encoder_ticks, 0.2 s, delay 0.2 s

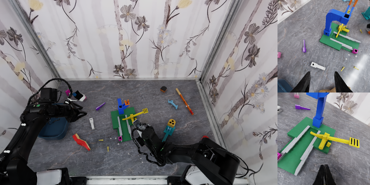R joints 52 80 21 31 21 -5, 269 -69 95, 79 40 -46, 55 -80 25, 0. L joints 6 73 63 -49 36 44, 312 239 216, 45 -54 -71, -76 -65 0, 39. Camera -128 -65 903, 64 0 -77, 0 -100 0
2637,2958,2282,2400,2289,1993,0,2111,2881,2763,1492,2460,2543,39

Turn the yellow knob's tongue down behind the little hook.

2575,2953,2360,2288,2163,2236,0,2111,2881,2763,1492,2460,2543,40
